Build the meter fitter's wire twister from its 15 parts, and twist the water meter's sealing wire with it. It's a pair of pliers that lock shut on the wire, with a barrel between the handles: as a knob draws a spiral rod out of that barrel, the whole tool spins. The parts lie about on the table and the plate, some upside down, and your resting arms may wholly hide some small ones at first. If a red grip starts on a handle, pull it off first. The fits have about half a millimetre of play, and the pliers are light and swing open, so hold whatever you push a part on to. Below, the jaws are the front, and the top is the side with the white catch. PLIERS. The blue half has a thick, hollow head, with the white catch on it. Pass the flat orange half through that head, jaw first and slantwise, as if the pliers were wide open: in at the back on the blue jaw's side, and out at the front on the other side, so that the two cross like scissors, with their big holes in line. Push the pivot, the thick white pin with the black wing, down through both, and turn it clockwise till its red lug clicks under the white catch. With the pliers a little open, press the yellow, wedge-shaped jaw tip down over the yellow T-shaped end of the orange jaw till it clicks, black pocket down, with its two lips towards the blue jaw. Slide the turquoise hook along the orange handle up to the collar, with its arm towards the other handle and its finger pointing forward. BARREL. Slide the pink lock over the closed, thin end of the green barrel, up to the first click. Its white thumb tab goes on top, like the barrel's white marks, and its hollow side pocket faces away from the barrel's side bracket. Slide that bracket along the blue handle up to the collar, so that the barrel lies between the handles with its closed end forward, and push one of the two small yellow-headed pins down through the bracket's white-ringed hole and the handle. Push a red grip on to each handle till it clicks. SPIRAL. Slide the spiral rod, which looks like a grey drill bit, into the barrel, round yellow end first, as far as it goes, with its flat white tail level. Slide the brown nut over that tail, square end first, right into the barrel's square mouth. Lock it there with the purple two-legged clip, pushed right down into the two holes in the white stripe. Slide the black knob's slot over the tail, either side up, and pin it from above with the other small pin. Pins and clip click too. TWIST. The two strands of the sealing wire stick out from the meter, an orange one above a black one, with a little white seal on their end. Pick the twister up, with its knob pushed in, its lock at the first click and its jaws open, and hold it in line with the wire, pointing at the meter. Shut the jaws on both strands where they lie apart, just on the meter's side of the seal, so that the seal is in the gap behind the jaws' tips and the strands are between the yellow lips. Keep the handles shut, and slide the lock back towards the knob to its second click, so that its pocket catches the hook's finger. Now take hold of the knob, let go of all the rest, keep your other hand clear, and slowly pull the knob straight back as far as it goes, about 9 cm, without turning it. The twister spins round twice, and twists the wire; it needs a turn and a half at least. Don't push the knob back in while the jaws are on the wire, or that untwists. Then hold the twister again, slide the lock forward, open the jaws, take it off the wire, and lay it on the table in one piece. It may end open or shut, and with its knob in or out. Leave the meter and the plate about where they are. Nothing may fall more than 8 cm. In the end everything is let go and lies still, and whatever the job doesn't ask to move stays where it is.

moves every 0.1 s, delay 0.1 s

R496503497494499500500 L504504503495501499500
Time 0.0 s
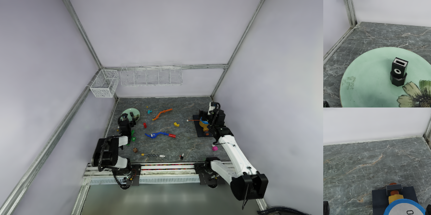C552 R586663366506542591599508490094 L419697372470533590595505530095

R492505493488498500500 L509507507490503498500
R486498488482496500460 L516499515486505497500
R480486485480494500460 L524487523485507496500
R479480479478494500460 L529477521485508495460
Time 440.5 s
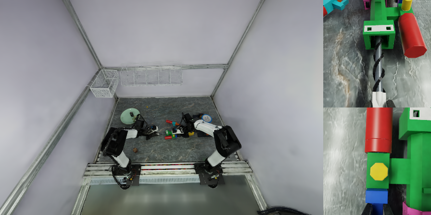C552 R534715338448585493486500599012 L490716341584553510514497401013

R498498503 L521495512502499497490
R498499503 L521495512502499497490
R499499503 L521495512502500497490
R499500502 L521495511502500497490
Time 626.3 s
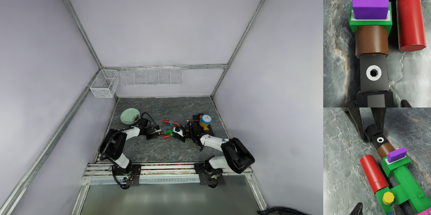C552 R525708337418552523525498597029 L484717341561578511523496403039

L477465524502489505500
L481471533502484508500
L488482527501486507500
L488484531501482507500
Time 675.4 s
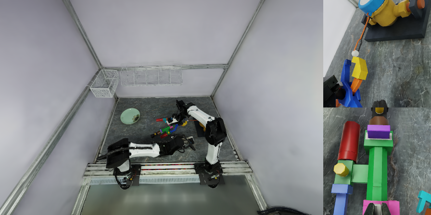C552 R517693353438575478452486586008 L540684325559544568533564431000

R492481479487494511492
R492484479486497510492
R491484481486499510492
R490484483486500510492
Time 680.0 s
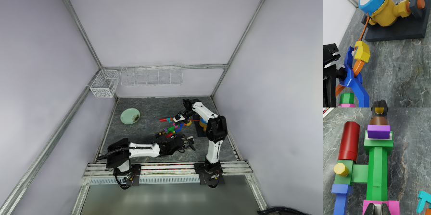C552 R528688351433567468451492587008 L540684325559544568533564431000

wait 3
R500500500
R500500501
R499500503
R499500505
R499499507
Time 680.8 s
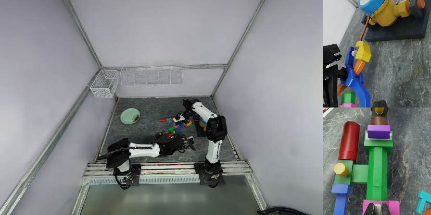C552 R528689352433567467451493587008 L540684325559544568533564431000

R499497508
R500497507
R500497506
R501497504
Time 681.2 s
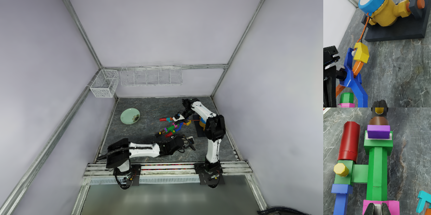C552 R527689353433567467451493587008 L540684325559544568533564431000

R501497503
R502497503
R501497503
R501497503
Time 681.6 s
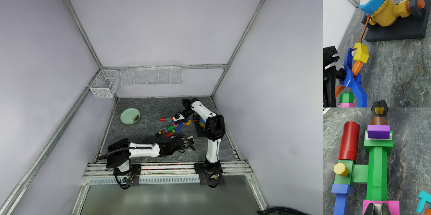C552 R527689354433567467451494587008 L540684325559544568533564431000

R501498502
hold
hold
hold
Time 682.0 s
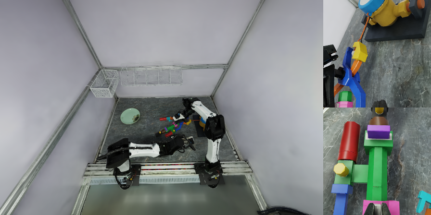C552 R527689354433567468451493587008 L540684325559544568533564431000

hold
L488497500500501502500
L477494499499501504500
L463490498498501505500
L453488496498501505500
L448491498497501506500
L462501499497501507500
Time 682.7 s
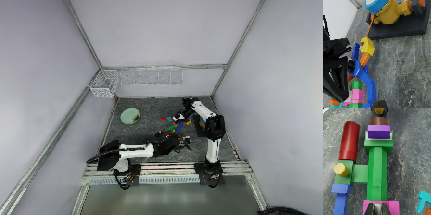C552 R527689354433567468451493587008 L530677324560543567532564430000

L462509498497501508500
L459514495496501510500
L449514495495501511500
L446511495495501510500
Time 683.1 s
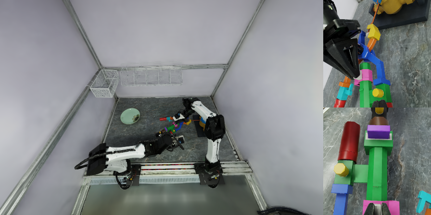C552 R527689354433567468451493587008 L519676323558547566529564429000

L446515494494501510500
L447524492493501513500
L462525493493502512500
L463528492492502513500
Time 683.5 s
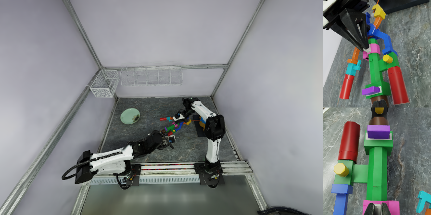C552 R527689354433567468451493587008 L505675323556552565527563427000

L460531492490502514500
L453533491489501516500
L450533489485501517500
L450536487482502518500
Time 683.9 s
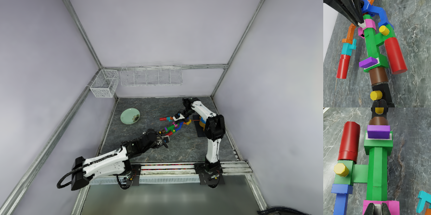C552 R527689354433567468451493587008 L492680322549563560521559422000

L461534487484502516500
L467529486481503515540
L470524485479503513540
L470519488475502512528
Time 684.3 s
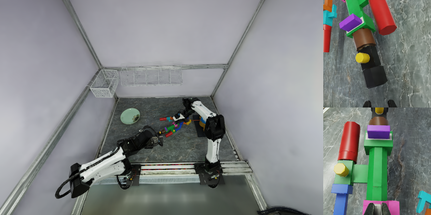C552 R527689354433567468451493587008 L483687321540576551515549414039

L473516487474502511505
L478514484471503508500
L480513481470502506500
L481509481469501502500
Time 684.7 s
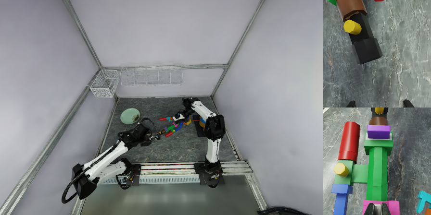C552 R527689354433567468451493587008 L476689323532589533515530406043

L483506480469500499500
L485503480469499496500
L487500479469499494500
L490496479470498491500
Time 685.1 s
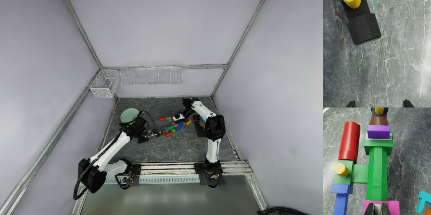C552 R527689354433567468451493587008 L471690323533594512520505402043

L491493479470496489500
L493490479471495487500
L495488480472494485500
L496485483473493483500
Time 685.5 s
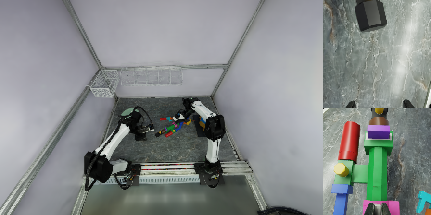C552 R527689354433567468451493587008 L467688325541591495528482406043

L497483484474492481500
L498480487475491479500
L500478488476490478500
L501475493479489477500
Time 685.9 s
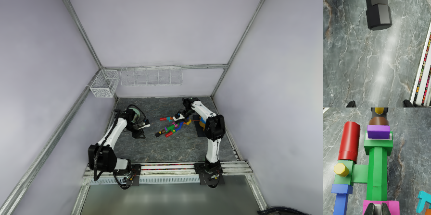C552 R527689354433567468451493587008 L464685327556582486534463414043

L501473496480488476500
L500473506485487474500
L499473514488486473500
L499475522492487473500
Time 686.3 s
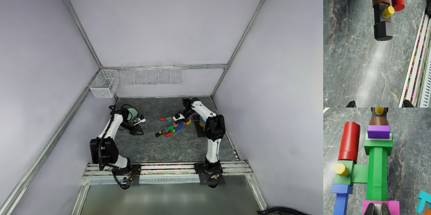C552 R527689354433567468451493587008 L461681333571569488537449422043

L499476528495488473500
L501479523496490476500
L503482525496492477500
L505484530497494478500
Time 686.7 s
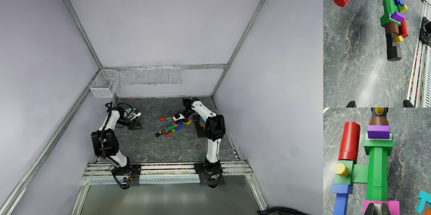C552 R527689354433567468451493587008 L458678344583556496535444425043

L505486535497495478500
L510493535496497479500
L515497533496499481500
L519499532496501482500
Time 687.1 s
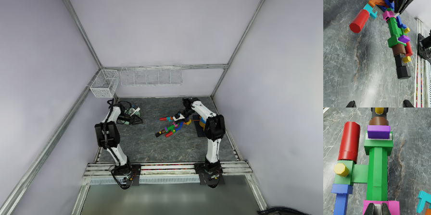C552 R527689354433567468451493587008 L459679357590544499528441425043

L525503528495503483500
L530507524494504484500
L532509521493505486500
L533511517492505487500
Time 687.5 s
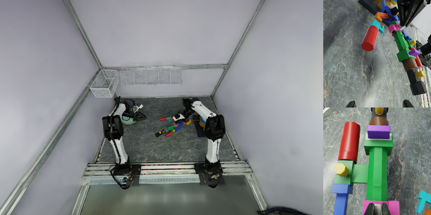C552 R527689354433567468451493587008 L466685367593536492517439423043

L534512515492505488500
L532513510491504489500
L525508506492502490500
L522504502492500491500
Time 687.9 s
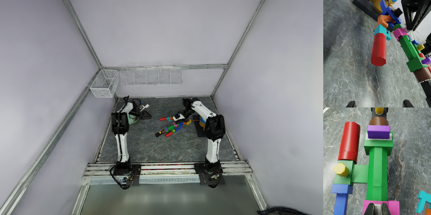C552 R527689354433567468451493587008 L476693373594531484508438422043

L519500500492499492500
L519499500491499493500
L518501498490499493500
L515503497489499494500
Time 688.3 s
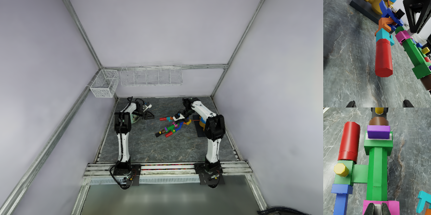C552 R527689354433567468451493587008 L482694374594530483505439421043

L511501497489498494500
L509500494488498494500
L509499491488498494500
L510500488488499495500
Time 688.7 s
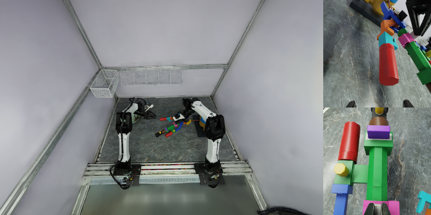C552 R527689354433567468451493587008 L484695375594529483505439421043

L511499486488499495500
L508494488489499495500
L505491490490499495500
L502488492491498495500
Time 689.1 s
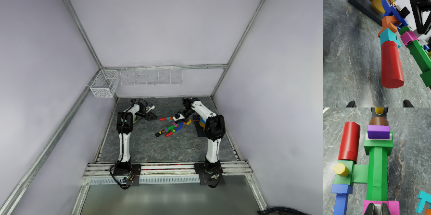C552 R527689354433567468451493587008 L487698374594529481504437422043

L502488492491498495500
L502488491491498495500
L501487490491499494500
L501488491493499495500
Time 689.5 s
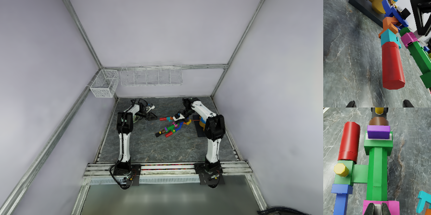C552 R527689354433567468451493587008 L487698373594527481504434425043

L501488494495499496500
L500492496497500498500
L500494497
L500497499
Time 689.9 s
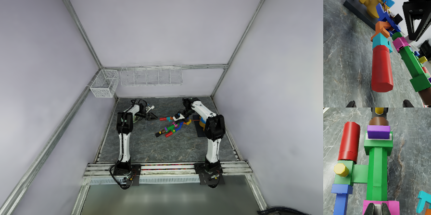C552 R527689354433567468451493587008 L487695371595523481502430429043

hold
L500499502
L500499502
L500499502
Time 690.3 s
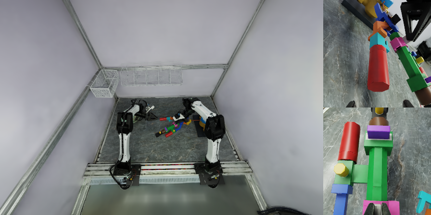C552 R527689354433567468451493587008 L487695371595523480502430429043

hold
hold
hold
hold
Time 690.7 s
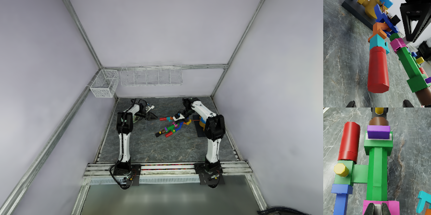C552 R527689354433567468451493587008 L487695372595523481502431428043

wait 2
L504503501501500500495
L508504502502499500495
L513505500
L515506497
L514506498
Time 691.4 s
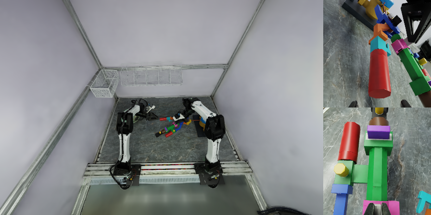C552 R527689354433567468451493587008 L490695371595524481502433426039

L510507500
L507507500498500500500
L507506499
L508506497
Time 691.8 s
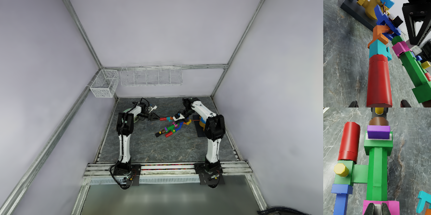C552 R527689354433567468451493587008 L493695371595524481502433426039

L507506497
L506506495
L504505495
L503504496
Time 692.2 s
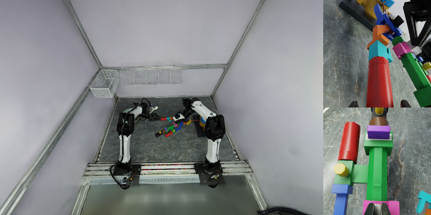C552 R527689354433567468451493587008 L495696370595524481502432426039

L502503497
L501504498
L501504497
L501504497
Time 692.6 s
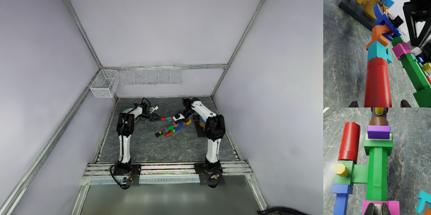C552 R527689354433567468451493587008 L496696370595524481502433426039

L500504497
L500503498
hold
hold
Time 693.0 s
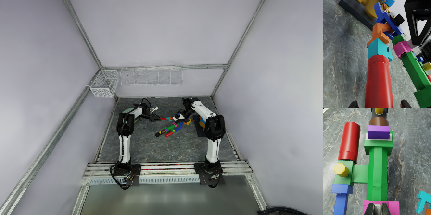C552 R527689354433567468451493587008 L496697370595524481502432427039

hold
hold
hold
L500500500499500500461
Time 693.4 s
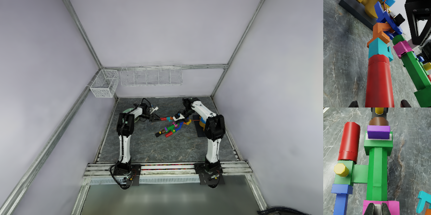C552 R527689354433567468451493587008 L496697370595524481502432427039

L500500500500501500461
L500500500500501500476
L500500500500501500476
L501500500500500500476
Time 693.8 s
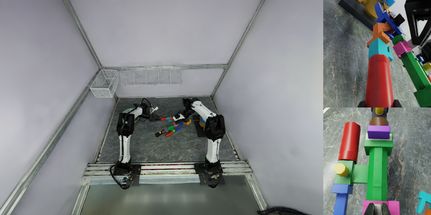C552 R527689354433567468451493587008 L496697369595524481502431427024

R499500503500502500492 L500500501
R498500505499504499492
R497500507498507499492 L500499502
R496500509497510499492 L500498502500500501490
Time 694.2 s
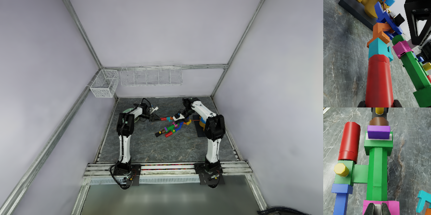C552 R527689354433567468453494588008 L495697369595524481502431427024

R496500511497512499492 L500497503
R496500511497512499492 L500497503
R496499510497512499492 L500498503
R496498510497513499492 L500498502
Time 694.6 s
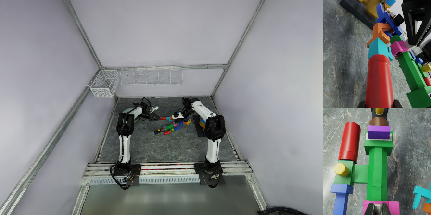C552 R526689357431567473462499592008 L495696370595526481504432427024

R497498509497513499492 L500499502
R497498509498512500492
R498498508498510500492
R498498507499508500492 L500501502
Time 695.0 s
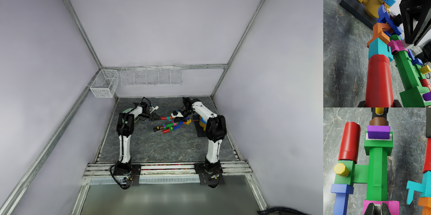C552 R526689359429567478472502596008 L495696370595526481504432427024

R499498505500506500492 L500501502
R500498503501504500492 L500501502
R500498502 L500501502
R500498502
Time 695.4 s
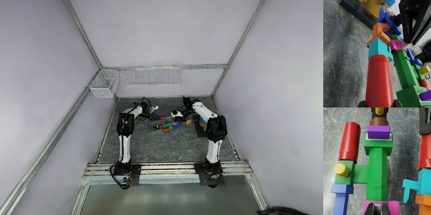C552 R525689360429567479475503597008 L495696370595526480504432427024

R500498502
R500498501
R500498501
hold
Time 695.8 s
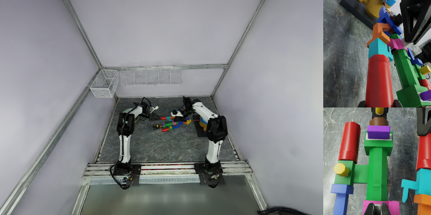C552 R525689360428567481477503597008 L496696371595525480503431428024

hold
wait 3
R500500502500501500492
R500500504500503500492
R499500505500505500492
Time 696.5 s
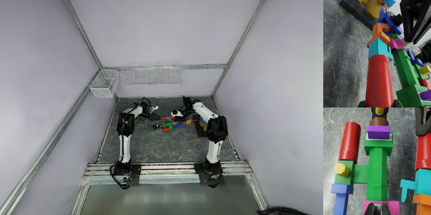C552 R525689360428567482478503597008 L496696371595525480503431428024

R499500506500507500492
R499500507500508500492
R499500507500508500492
R499500508500508500492
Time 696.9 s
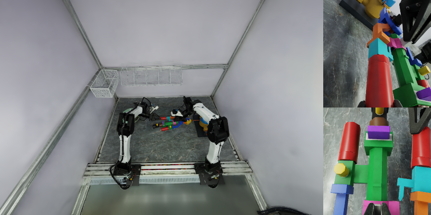C552 R525689361427567486484503599008 L496696371595525480503431428024

R499500508501508500492
R499500508501509500492
R499500508501509500492
R500500507500507499492
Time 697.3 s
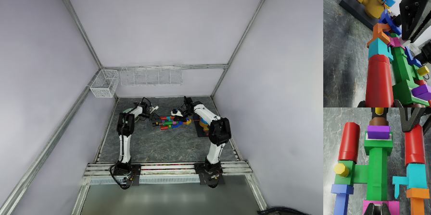C552 R525689362426566492492503600008 L496696371595525480503431428025

R500501506500505499492
R499501505500504499492
R500501504
R500500504
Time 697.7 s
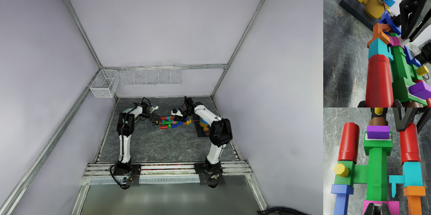C552 R525689363425566494496504600008 L496696371595525480503431428025

R500501503
R500501503
R500501502
hold
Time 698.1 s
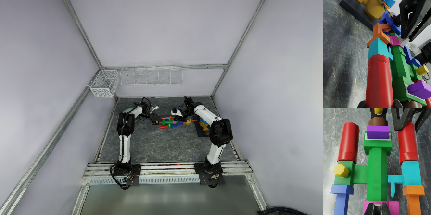C552 R525689363425566495496504600008 L496696371595525480503431427025

hold
hold
hold
hold
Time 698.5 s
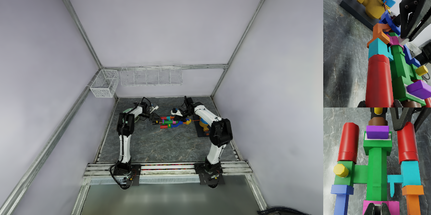C552 R525689363426567496497503600008 L496696371595525480503431427025

hold
R497498500501499502492 L501499500
R494495499501498504492 L502499500500501499490
R492493498501497505492 L503499499
R490491498501497506492 L504498499
R488489497501496508492 L505498498501501498490
R486487496501495509492 L506497497
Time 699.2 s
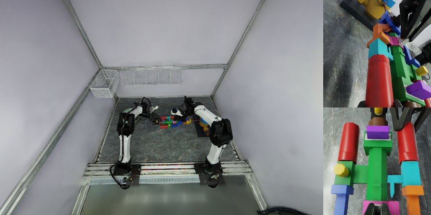C552 R525689364426567496497503600008 L496696371595525480503432427025

R484487496501495509492 L506497496
R483486496501495510492 L507497495
R483489496500496507492 L505498495
R484492497500498505492 L503499495
